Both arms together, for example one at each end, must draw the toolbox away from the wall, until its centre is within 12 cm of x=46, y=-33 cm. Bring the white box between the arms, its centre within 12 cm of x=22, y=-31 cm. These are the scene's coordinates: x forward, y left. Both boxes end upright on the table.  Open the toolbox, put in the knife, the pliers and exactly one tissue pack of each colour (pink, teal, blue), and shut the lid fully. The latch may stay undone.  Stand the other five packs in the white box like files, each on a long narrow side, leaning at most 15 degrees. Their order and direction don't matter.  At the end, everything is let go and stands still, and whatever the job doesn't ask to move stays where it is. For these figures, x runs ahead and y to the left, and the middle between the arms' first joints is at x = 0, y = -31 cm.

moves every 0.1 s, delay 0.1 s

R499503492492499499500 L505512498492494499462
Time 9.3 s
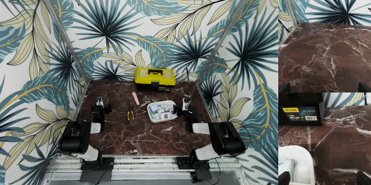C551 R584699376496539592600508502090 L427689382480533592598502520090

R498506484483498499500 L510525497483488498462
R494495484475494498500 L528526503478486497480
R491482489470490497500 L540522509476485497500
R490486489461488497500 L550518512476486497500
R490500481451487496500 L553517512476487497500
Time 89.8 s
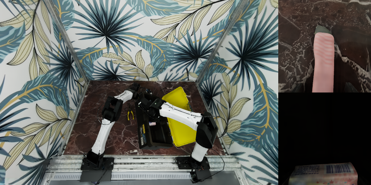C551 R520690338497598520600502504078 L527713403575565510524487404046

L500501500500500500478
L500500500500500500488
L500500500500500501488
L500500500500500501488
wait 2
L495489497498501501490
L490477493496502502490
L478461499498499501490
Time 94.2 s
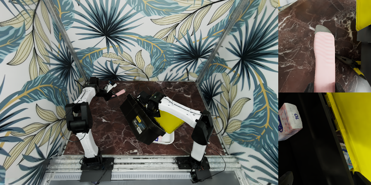C551 R518682342496598518600502509070 L458680397567565537558487420027

R507487514498495511482
R505479521498496518500
R499469525497499527500
R492462526497501534500
R476455525497502541500
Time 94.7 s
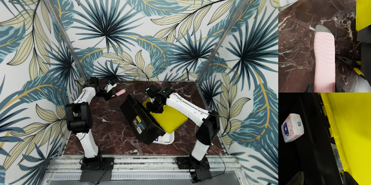C551 R523676349480597515598519507053 L458680397567564537558487419027

R463449525498502546500
R454447524500502547500 L500502500
R450446524501503547500
R450459519501504540500 L500502500
R452471516501505533500 L500502500
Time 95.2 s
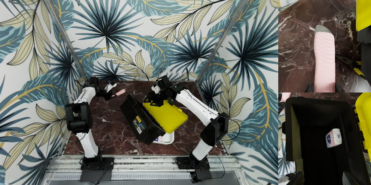C551 R514661358437576516577564498053 L458680397567564537558487419027

R462487507500502522500 L500502500
R471496498500500513500
R480495497501498508500
R487492500502499506500
R491489504503499506500
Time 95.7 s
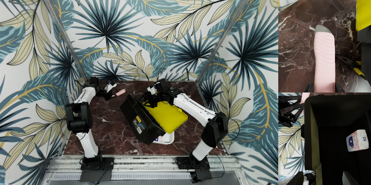C551 R505661358426565516565576493053 L458680397567565537558487420027

R493490504503499505500
R493491504503499505500
R494491503503499504500
R495493503503499503500
R496495502502499502500
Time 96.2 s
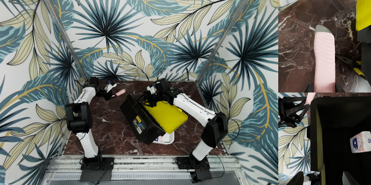C551 R503660358424562517562578494053 L458680397567565537558487420027

R497497501
R498498500
hold
hold
hold
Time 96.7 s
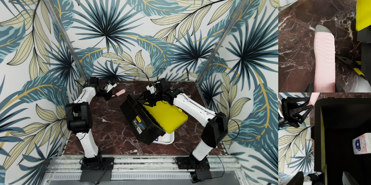C551 R503659359423561517561579495053 L458680397567565537558487420027

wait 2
R505497482494491503488
R511495463487482505488
R514494468489484505493
R515493481492490503500
R512493493497495502500
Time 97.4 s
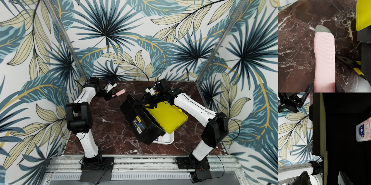C551 R505658351419558501558581495041 L458680397567565537558487420027

R507494496499497501500
R505495497
R504496498
R504496499
R504496500
